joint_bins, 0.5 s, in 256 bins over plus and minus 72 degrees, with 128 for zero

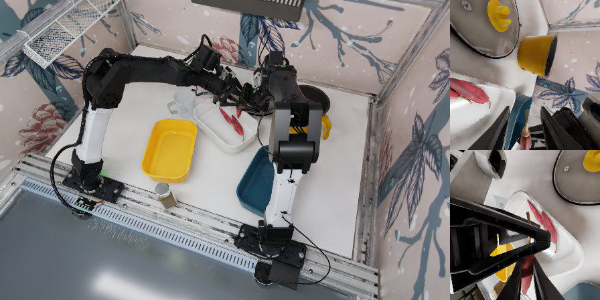R joints 18 107 88 -50 -32 14, 377 -86 152, 11 61 -79, 22 -79 -57, 18. L joints -32 122 91 -10 37 -65, 423 -75 140, 20 -83 -53, 17 -50 85, 46. Camera -252 -246 842, 53 18 -83, 33 -94 0

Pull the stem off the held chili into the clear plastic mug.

128 128 128 128 128 128 42 128 128 128 127 128 129 4
